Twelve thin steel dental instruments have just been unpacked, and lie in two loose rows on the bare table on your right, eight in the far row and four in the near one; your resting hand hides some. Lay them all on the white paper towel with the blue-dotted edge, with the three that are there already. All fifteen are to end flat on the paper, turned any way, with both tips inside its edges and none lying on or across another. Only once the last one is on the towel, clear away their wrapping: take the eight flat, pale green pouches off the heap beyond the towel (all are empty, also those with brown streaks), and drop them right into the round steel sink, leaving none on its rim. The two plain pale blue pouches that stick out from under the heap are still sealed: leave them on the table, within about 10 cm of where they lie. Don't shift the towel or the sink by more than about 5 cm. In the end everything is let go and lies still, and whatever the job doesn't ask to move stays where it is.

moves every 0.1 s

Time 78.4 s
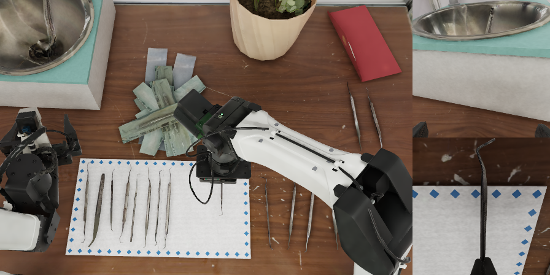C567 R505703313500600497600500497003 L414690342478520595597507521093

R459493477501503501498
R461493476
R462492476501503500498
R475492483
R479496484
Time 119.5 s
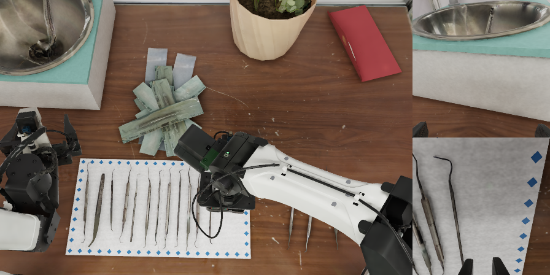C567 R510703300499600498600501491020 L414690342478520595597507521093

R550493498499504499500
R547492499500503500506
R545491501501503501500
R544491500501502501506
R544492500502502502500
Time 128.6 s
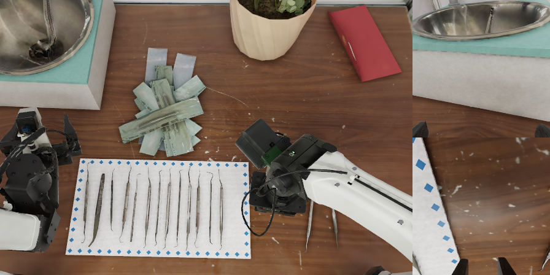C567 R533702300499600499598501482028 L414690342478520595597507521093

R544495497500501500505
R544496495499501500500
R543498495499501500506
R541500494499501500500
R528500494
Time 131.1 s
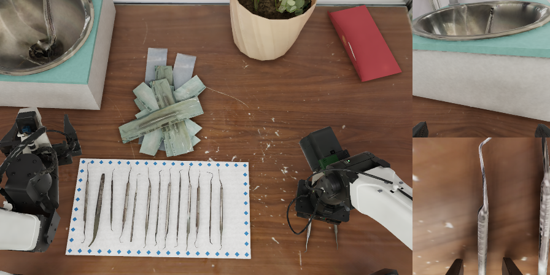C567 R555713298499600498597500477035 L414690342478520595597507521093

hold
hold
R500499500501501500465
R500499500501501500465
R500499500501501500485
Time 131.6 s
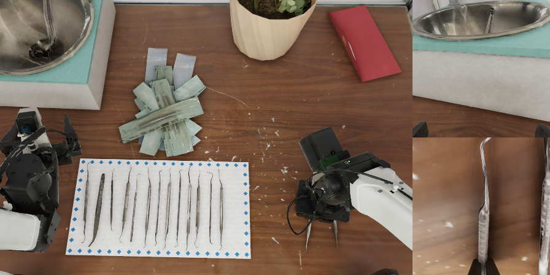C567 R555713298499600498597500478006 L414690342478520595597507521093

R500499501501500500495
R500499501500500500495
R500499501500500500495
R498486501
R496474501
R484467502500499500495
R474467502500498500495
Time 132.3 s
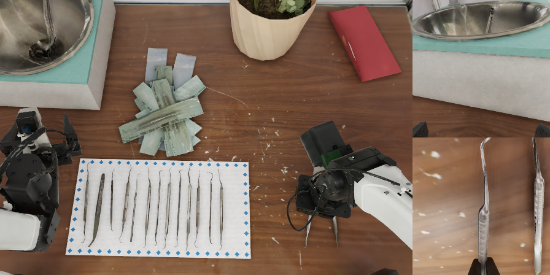C567 R552707300498600501598502479006 L414690342478520595597507521093

R465479497498496499495
R462489495497496498495
R460496495496497498495
R459498498497498498495
R458497501498498499495
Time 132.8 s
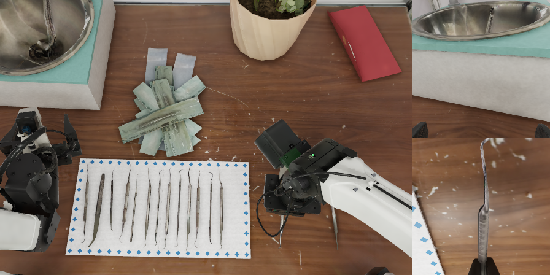C567 R536703299498600499599502488006 L414690342478520595597507521093

R457497502499498499495
R457497502499497499495
R457498501499497499495
R471499500
R475503500499499498495
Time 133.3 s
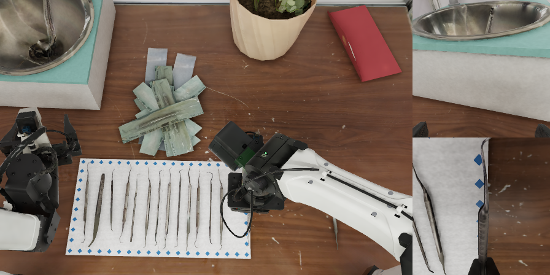C567 R520702300498600499600502494006 L414690342478520595597507521093

R478506499499499498495
R475507500499498498495
R482505500
R487507502
R491510503
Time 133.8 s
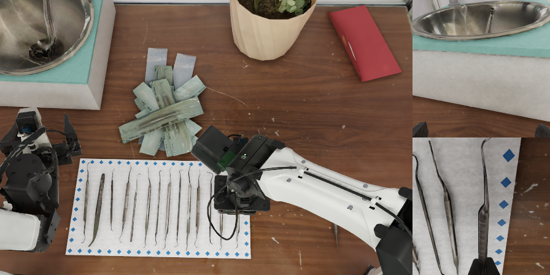C567 R514705300499600498600501496006 L414690342478520595597507521093

R492513503
R493514502
R494514500
R496514499
R496515498
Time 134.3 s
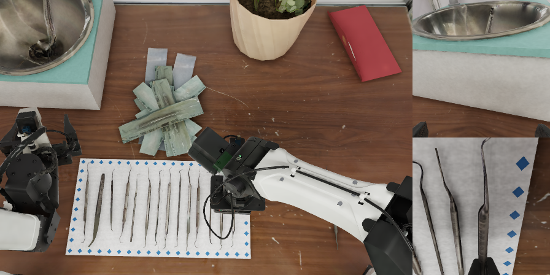C567 R513708301498600499600502495006 L414690342478520595597507521093

R497514498
R497512498
R498509498
R498507498
R499507497
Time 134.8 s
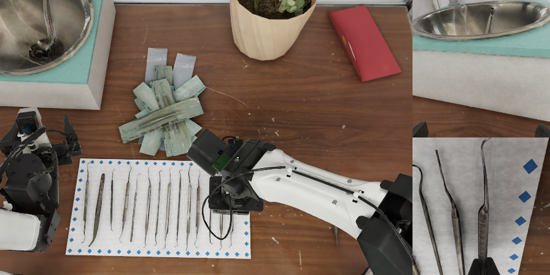C567 R512709301498600499600502495006 L414690342478520595597507521093

R500507497
R500507497
R500506498
R500503499
hold
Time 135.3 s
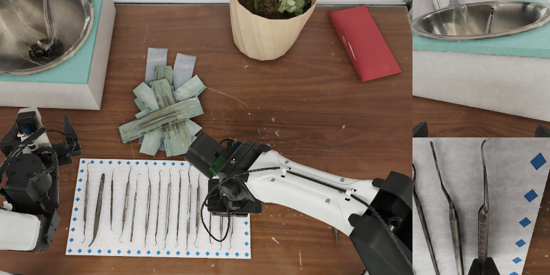C567 R512711300499600498600501496006 L414690342478520595597507521093

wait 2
R501501501
R501503501
R500503501500499500514
R501503500500499500512
R501502500500499500509
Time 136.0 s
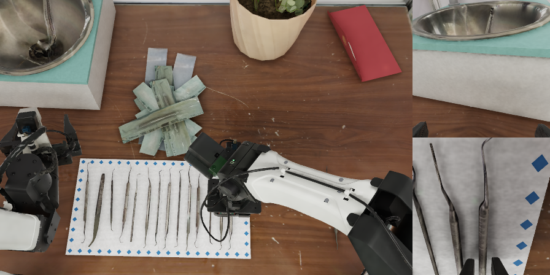C567 R512712300499600498600501495017 L414690342478520595597507521093

hold
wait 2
R502488500
R502475500
R511466500
R519459502
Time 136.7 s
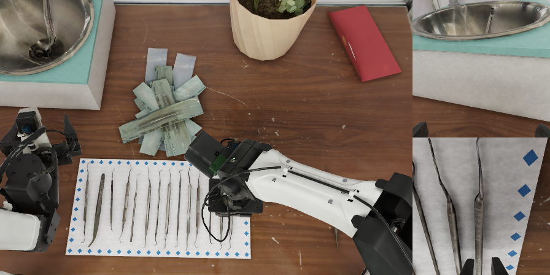C567 R513708300500600498600500496017 L414690342478520595597507521093

R531466502
R540476502
R546488499499498499506
R548495496498497498506
R546495497499497499507
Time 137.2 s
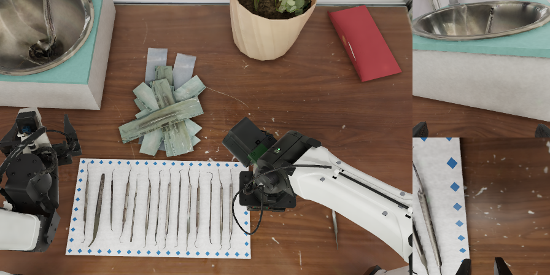C567 R528702301500600498600500494023 L414690342478520595597507521093

R544494499500496500500
R543494499500496501500
R543494499500496501500
R543495498500495501505
R542495497500495501505
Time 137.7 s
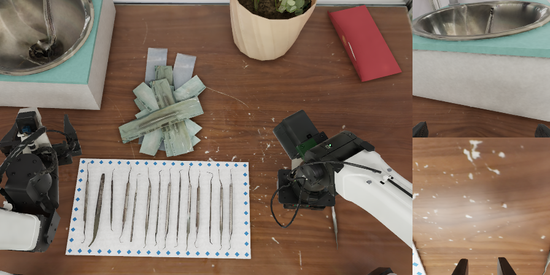C567 R546702302499600498600501493028 L414690342478520595597507521093

R541496497500494501505
R541496497500494500500
R540498497499494500505
R538500497499494501500
R526500496500494501500
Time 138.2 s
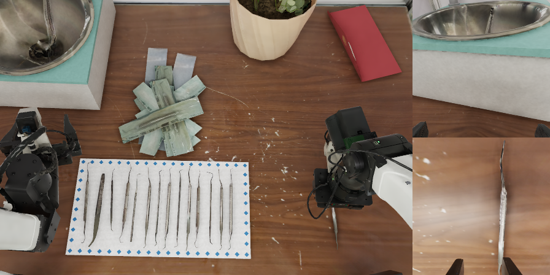C567 R563703302500600498600500493035 L414690342478520595597507521093

R516507496500494501500
R509512498501494501500
R508515501502496501500
R506510504502497501500
R502509506503498501500
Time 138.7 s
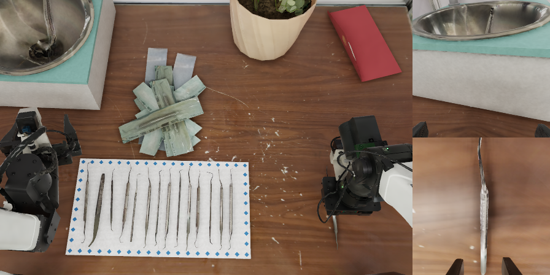C567 R567708300500600496600500498035 L414690342478520595597507521093

R500508506503498501500
R500510504
R500509504
R500508504
R500508504
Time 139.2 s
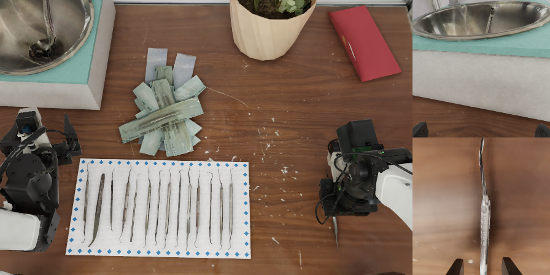C567 R567712300500600497600500499035 L414690342478520595597507521093

R500508504
R500506504
R500503504
R500500503
R500499502
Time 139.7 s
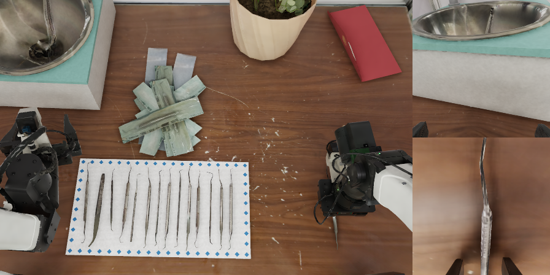C567 R567714301500600498600500499035 L414690342478520595597507521093

hold
hold
R500499501500500501465
R500499501500500501465
R499499501500500501485
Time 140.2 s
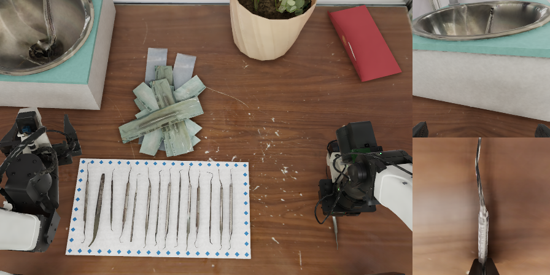C567 R567714301500600498600500499005 L414690342478520595597507521093

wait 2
R499499501500500501495
R498487501
R496474501
R484468501
R473468499
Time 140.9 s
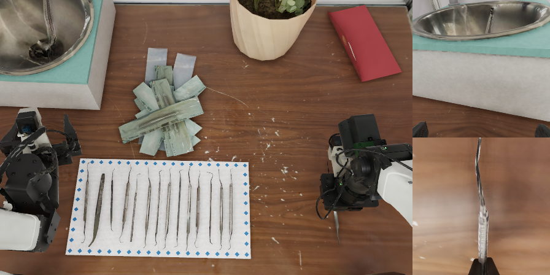C567 R565707303499600500600501500006 L414690342478520595597507521093

R463479494499502500495
R459488491497504500495
R459493493498506500495
R458495496498507500495
R458496497499508500495
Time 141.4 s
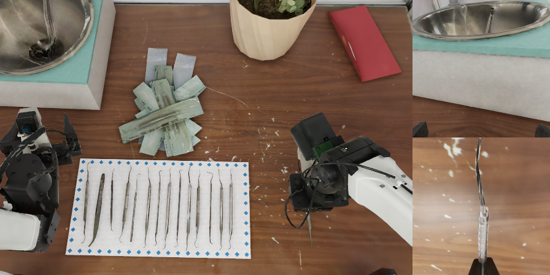C567 R548704301499600499600501503006 L414690342478520595597507521093

R457496498499508500495
R457496499500507500495
R457496499500507500495
R457497499500507500495
R457497500500507500495
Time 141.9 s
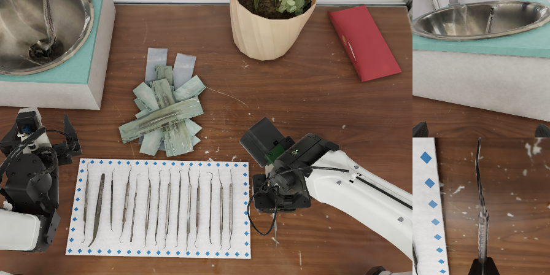C567 R531703300500600498600500501006 L414690342478520595597507521093

R471497500500506500495
R474501500500506500495
R477503499500505500495
R474506500501504500495
R480503501501503500495
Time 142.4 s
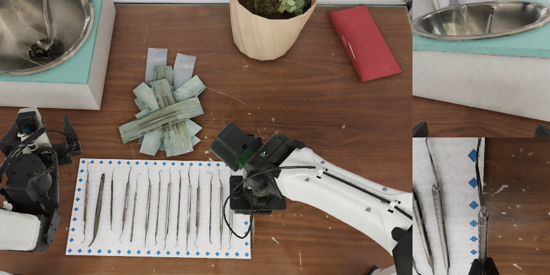C567 R521705299500600497600500499006 L414690342478520595597507521093

R486506502502503501495
R490508503502503501495
R492510502
R494512500
R496513499
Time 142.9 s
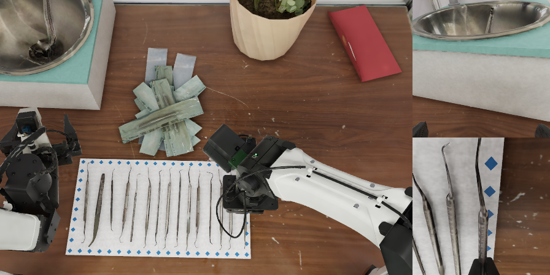C567 R519707301498600498600501497006 L414690342478520595597507521093

R497513498
R497513498
R497512498
R497509498
R498506498
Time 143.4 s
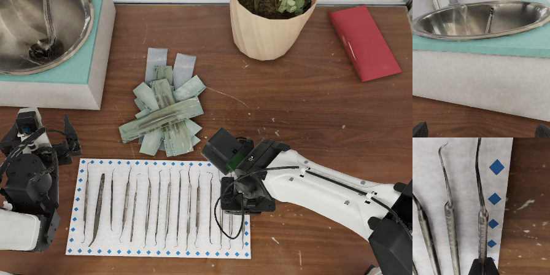C567 R518710301498600498600502497006 L414690342478520595597507521093

R498504497
R499504497
R500504496
R500504496
R500504497
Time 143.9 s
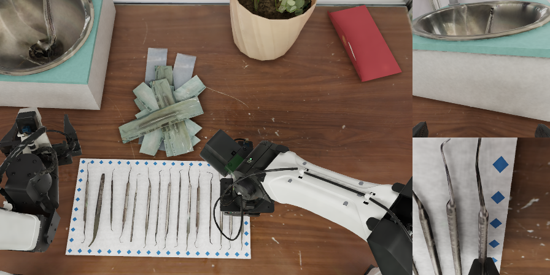C567 R517711300498600498600502496006 L414690342478520595597507521093

R501502499
hold
hold
hold
R501502501
R500504501
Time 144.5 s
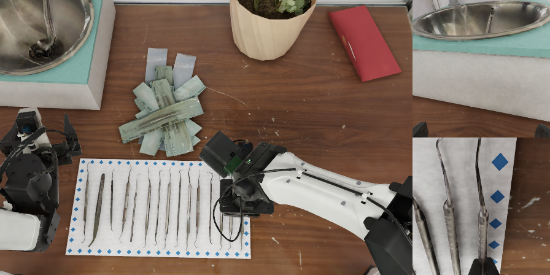C567 R518712300499600498600501496006 L414690342478520595597507521093

R500504500500500500514
R500502500500500500511
R500501501500500500509
hold
hold
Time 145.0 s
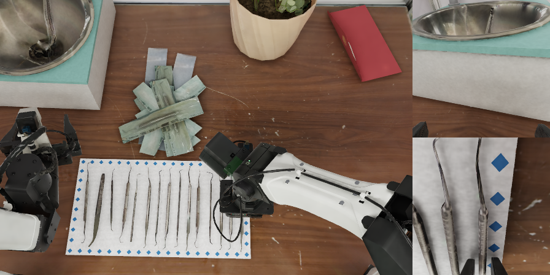C567 R518712300499600498600501496016 L414690342478520595597507521093

hold
R500489500 L509501501495504502500
R501477500 L518501502489509505500
R507467501 L527501503484513507500
R512459503 L532504503481515509500
R523461503501499501506 L534515500476516510500
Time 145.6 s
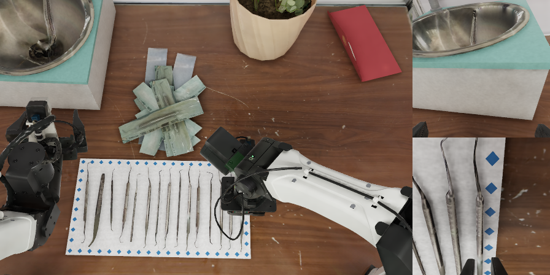C567 R519706300499600498600501495017 L422686344486527595599513510093

R533467503500499500506 L533523497472517511500
R539476502500498499509 L532523496472517512500
R541482500499497499506 L532520496473517512500
R543486498499497499507 L532518495474517511500
R543487498499496499505 L531517495474517511500
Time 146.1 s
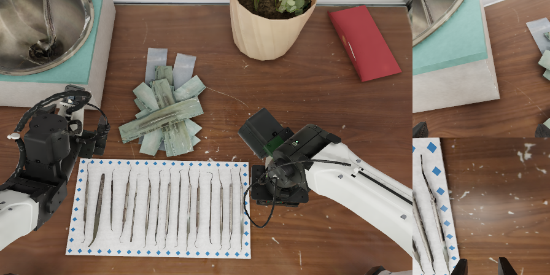C567 R533699303499600499600501492030 L435690346500551586596525486093

R541487498499496499507 L531519495474517511500
R540486498499495500505 L531521494473518511500
R528490497499495500500 L530522492473518511500
R516493495499495500500 L529519492474518511500
R506495494499495500500 L529518491475518511500
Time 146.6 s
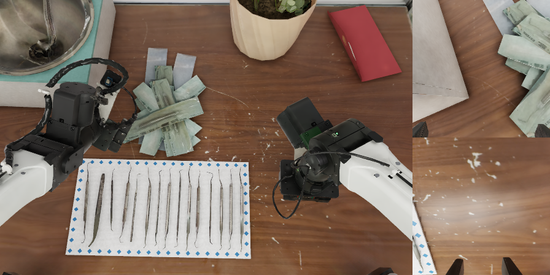C567 R544696304499600499600501493035 L447693348508573568587528459093

R503496495499496500500 L528517491475518511500
R502496495 L527517490475518511500
R502496495 L526517490474517511500
R502496496 L526517489474517511500
R501497497 L525517489474518511500
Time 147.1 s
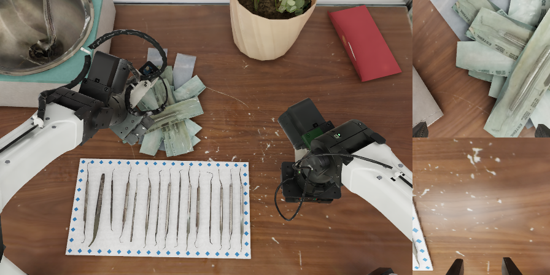C567 R545695303499600498600501496035 L460697351510588546573525436093

R500499498 L524517487474518511500
L523517486473518511500
L521516485474517511500
L518515483476515510500
L512513481478513509500
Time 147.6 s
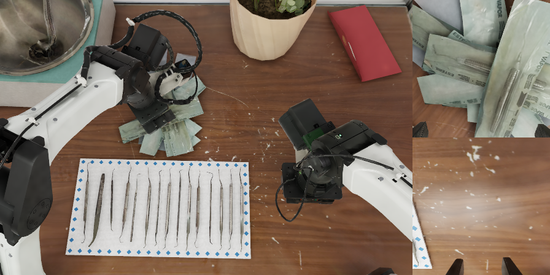C567 R545695302499600498600501496035 L471701353507597523557516419093

L505510480483509506500
L503508482485507505500
L503508483486507505500
L506508488486507505500
L507509487487507505500
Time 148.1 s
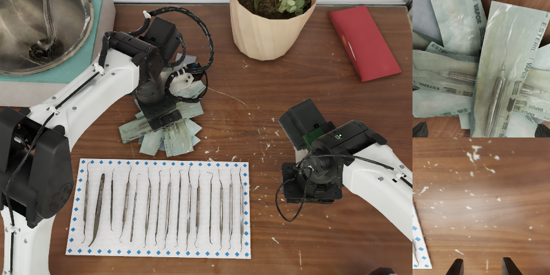C567 R545695302499600498600501496035 L474702353503599513550510414093

L506508486486507505500
L505507485486507505500
L503506485488505504500
L499506484490504503500
L497506483491503503500
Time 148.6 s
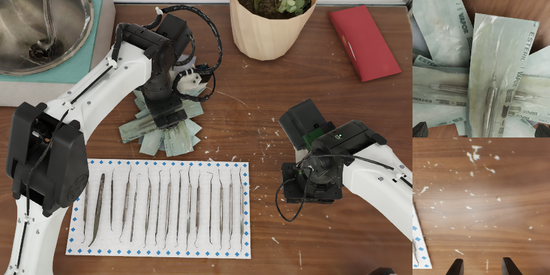C567 R545695302499600498600501496035 L476703353501600507545505411093

L498505486492502502500
L498505487493502502500
L499505488493502501500
L499505490494501501500
L500503493496501501500
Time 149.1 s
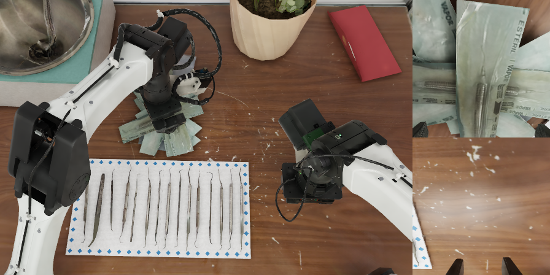C567 R545695302499600498600501496035 L476704350500600501544501410093

L500501496
hold
hold
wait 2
L499505505
L498510508
